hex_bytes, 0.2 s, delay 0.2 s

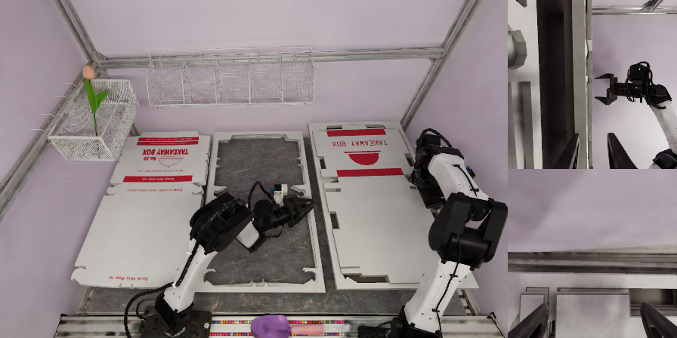R 561 775 469, 50 87 1, 2 0 -100, 87. L 163 798 453, 93 -1 37, -1 -100 0, 29. Camera 876, -3 79 61, 100 3 0

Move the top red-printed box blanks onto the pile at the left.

8077FF8038008008000C7800800800800800800ADE
